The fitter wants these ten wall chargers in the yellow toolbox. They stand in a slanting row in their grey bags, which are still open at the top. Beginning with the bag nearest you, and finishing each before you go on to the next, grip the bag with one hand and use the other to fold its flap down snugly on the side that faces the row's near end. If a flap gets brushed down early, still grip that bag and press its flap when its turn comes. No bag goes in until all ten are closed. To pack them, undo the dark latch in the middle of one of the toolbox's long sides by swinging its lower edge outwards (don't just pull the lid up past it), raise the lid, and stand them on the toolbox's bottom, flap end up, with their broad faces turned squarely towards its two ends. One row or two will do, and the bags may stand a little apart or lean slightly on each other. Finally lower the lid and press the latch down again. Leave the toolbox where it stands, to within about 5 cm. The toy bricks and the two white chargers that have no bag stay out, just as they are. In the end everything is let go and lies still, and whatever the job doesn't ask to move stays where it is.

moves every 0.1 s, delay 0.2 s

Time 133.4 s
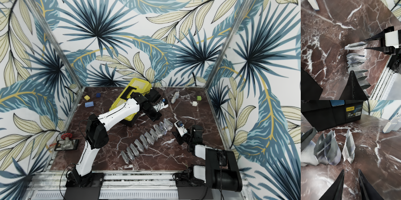C552 R541711350450554568581501559032 L513685358544590507553480417000

R508481503498495503500 L485427501521504493500
R507474509494497509506 L476429501524505497500
R506474511497498508506 L479431501522505495500
R499475510494498512500 L476424502526506495500
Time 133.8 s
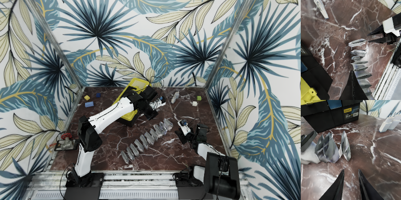C552 R546707351449555567581505558034 L507676358541590515549492413000

R494482507488498516506 L473430505528506496500
R494476514485500521506 L468434507531507499500
R494471518485502523508 L467436513533508499500
R492471517483503524505 L469437519536508498500
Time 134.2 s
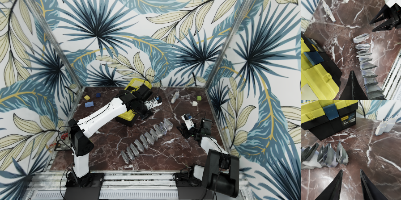C552 R548700355444553564581516557042 L499669357537589526543509410000

R491472516482503525508 L470439521537508497500
R491472517482503525506 L471439522537508497500
R487473517482503526508 L473436523538509497500
R483474517482503526505 L473435524539509496500
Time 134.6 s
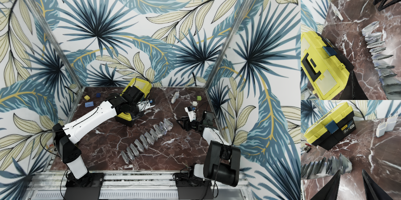C552 R547692362436549559577541549052 L486667359531586541533531411000

R477476517482504526506 L473437522539509497500
R470477518483503525500 L473439521540509497500
R463480520485503524506 L475444520540509497500
R459481523487504523500 L476449519539509496500
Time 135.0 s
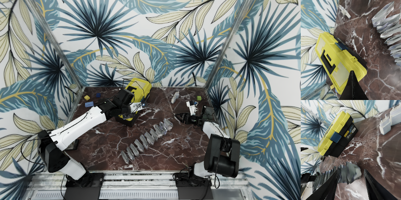C552 R542687368428543554565569532061 L474666365529576559520555419000

R467482520491503518500 L485447516534507494500
R467484520492504518500 L490451515533507493500
R466487521491505518500 L492456513533507492500
R469490518493504515500 L492459510530506492500
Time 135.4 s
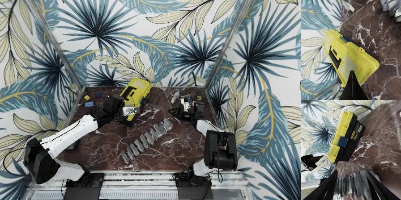C552 R532684372421536550552583521065 L465670367529567568510569428000

R467490518492505515506 L497460510527505491500
R466488521492506516506 L504458512526505489500
R470488519494506514500 L506456510523504488500
R467489520493506515500 L506463508520504488500
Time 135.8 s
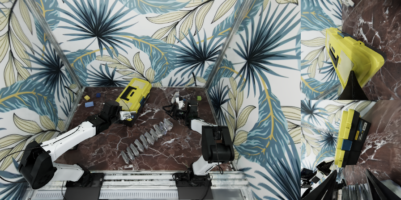C552 R522684377418530549539592509069 L460677369529560574504577436000

R466485523494507517500 L507473505516503489500
R469484522496506515500 L506476503514503489500
R468487524497505514506 L506475501511503491500
R467487527499505513506 L505475500508503492500
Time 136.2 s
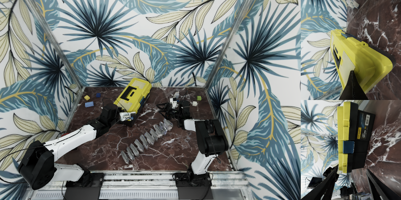C552 R509687381416524548524597493070 L460678371532550580507583445000

R469489526501505511500 L505475499506503493500
R471496523502504508500 L505475499506503493500
R476497521505504506500 L505475499506503493500
R478497521506503504500 L505475499506503493500
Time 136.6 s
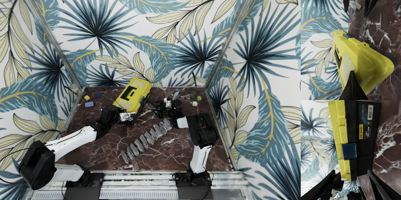C552 R501688386415520549515598486075 L461678371533548581508584447000

R481497518507502503500 L505476499506502493500
R486493514507502502500 L504476499506502494500
R487491513507502502500 L503477501506500495500
R487491512507501502500 L502481503505500496500
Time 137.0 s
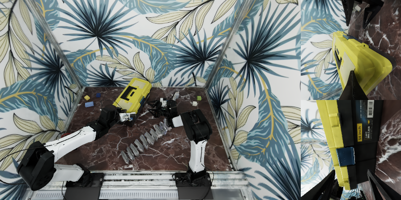C552 R495692391415519550513598485075 L461677370536547580508584447000

R486491512506501502500 L502487504504499497500
R487492510506501502500 L501491503503499498500
R488492509506501502500 L501493503
R488492510506500502500 L500495502
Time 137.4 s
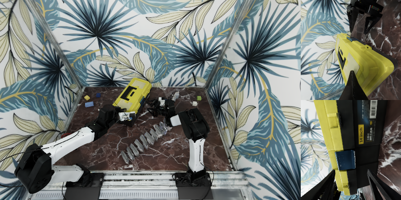C552 R492692393416518551512598486075 L462674370538544582511586449000

R489492510506500501500 L500496502
R491491508505501501500 L499497502
R493491505505501501500 L499497501
R494493504505500501500 L500497501
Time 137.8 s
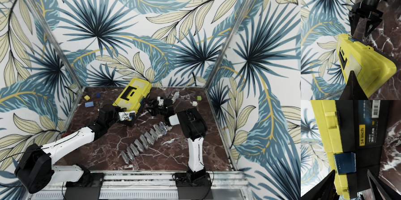C552 R491692394416517551512598487075 L462673371538543582511586450000

R495493504504500501500 L500498501
R495493504504500501500
R495493504505500501500
R495494504504500501500
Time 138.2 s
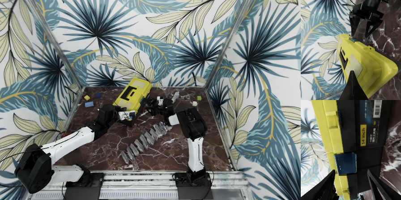C552 R490692395416517551512598487075 L462672371538542582512586451000

R497496502503500501500
R499496502
R500497501
hold
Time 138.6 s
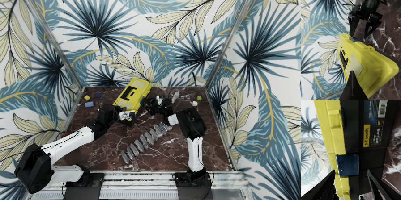C552 R489691395416515552511599489075 L462672371538542583512586451000

hold
hold
hold
hold
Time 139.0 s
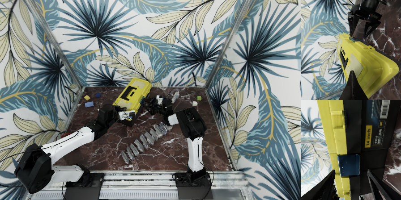C552 R489690396416514552511599490075 L462672371538542583512586451000

R495501504 L501508500
R491501507 L501514501
R491502507 L501515501
R493503504 L500522500
R495505502 L499525498
R495505502 L498525498
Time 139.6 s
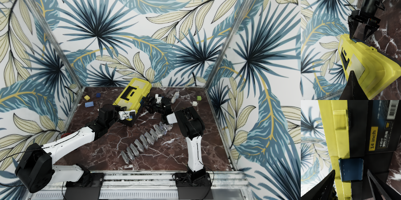C552 R487689398415513552510599493075 L462672372538540583513587452000

R496506501 L499522498
R497507500497500499500 L499520497
R498507500497500499500 L498520496
R498507501497500499500 L497522495
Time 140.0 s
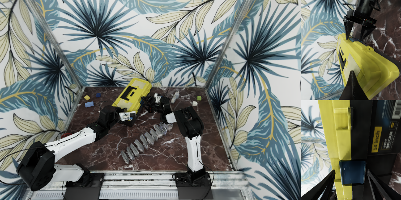C552 R485689399415512552510599493075 L462675372538540583513587452000

R498506501497500499500 L497522494497500501500
R498506500497500499500 L498519495
R498506499497500499500 L498516496
R498506499497500499500 L499515497
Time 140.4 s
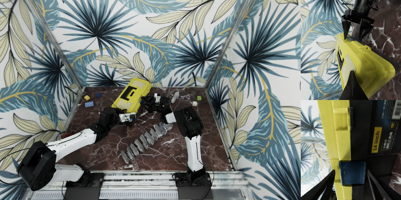C552 R485689399416512552510599493075 L462678371538540583513587452000

R498507499497500499500 L499515497
R498506499497500499500 L499515497497500502500
R499506499497500499500 L499516497497500502500
R499506499 L498514497497500502500
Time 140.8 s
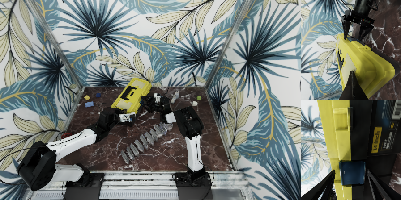C552 R485689399416512552510599493075 L462678371538540584513587453000

R499506498 L498514497497500502500
R499506499 L498514496496500502500
R500506499 L498514496496500502500
R499505498 L498513496496500503500
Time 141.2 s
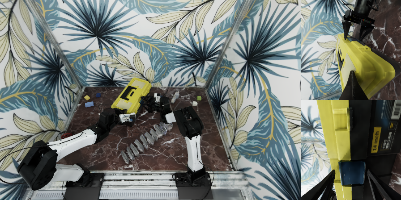C552 R485689400416512552510599493076 L462678371538538584514588454000

R499505498 L498513496495500503500
R499504498 L498513496495500503500
R500504498 L498513496495500503500
R500503498 L498512497496500502500
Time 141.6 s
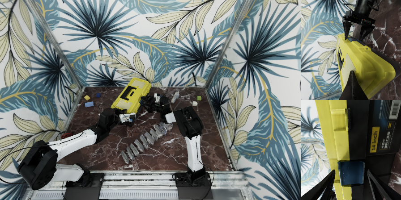C552 R485690400416513552510599492076 L462678371538538584514588454000

R499503498 L498511497496500502500
R499503498 L498511497496500502500
R500503499 L499510497496500502500
R500502499 L499510497496500502500
R500502499 L498510497496500502500
R500502499 L498510497496500502500
R500502499 L498510497496500502500
L499510497496500502500
L499510497496500502500
L499510497496500502500
L499510497496500502500
R500500499500500500460 L499510497496500502500
R500500499500500500460 L499510497496500502500
R500500500500500499473 L499510497496500502500
R501502499500500499475 L499510497496500502500
